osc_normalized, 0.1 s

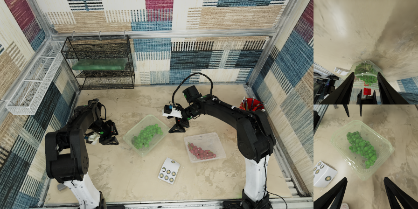R 374 -9 115, -1 71 -71, 100 1 -1, 81. L 319 263 86, 2 -40 -91, 99 14 -4, 52. Camera -113 65 878, 63 -1 -78, -3 -100 -2

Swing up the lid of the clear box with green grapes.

[-0.005, 0.031, -0.027, 0.000, 0.000, 0.000, -0.77, 0.007, -0.034, -0.016, 0.000, 0.000, 0.000, -0.15]
